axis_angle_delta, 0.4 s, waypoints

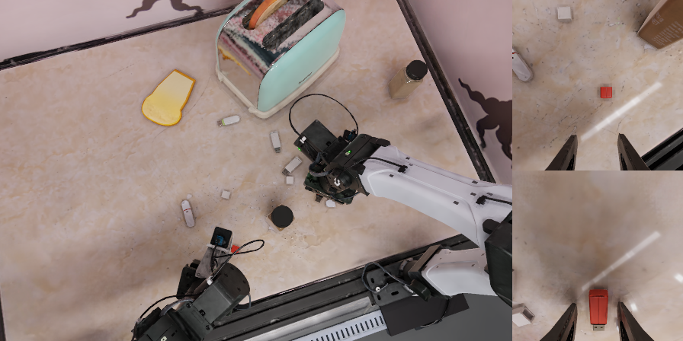R 237 -188 17, 1 0 -100, -67 -74 -1, 40. L 139 82 71, 31 -26 -92, -57 -82 4, 37. Camera 164 7 750, 21 -8 -97, -30 -95 1

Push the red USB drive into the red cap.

right position: -0.2 0.1 -0.5; rotation: -0.21 0.98 0.00 1.0; gripper: 4.0
left position: 0.1 0.0 -0.1; rotation: 0.20 -0.32 0.93 0.4; gripper: 3.8
